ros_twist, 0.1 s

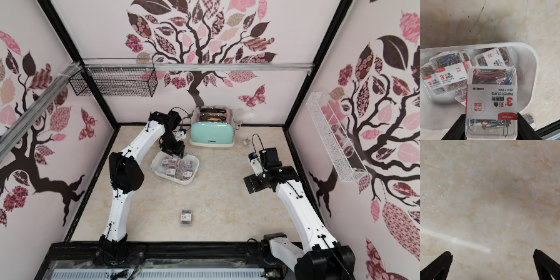R 252 -270 170, 40 5 -92, 34 -94 9, 93. L 410 104 140, -4 -16 -99, -40 -90 16, 49. Camera -117 -63 890, 64 0 -77, 0 -100 0

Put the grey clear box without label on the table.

right_twist: {linear: {x: 0.000, y: 0.000, z: 0.000}, angular: {x: 0.00, y: 0.00, z: 0.00}}
right_gripper: {position: 0.093}
left_twist: {linear: {x: -0.088, y: 0.105, z: 0.059}, angular: {x: -0.39, y: -0.25, z: -0.99}}
left_gripper: {position: 0.030}
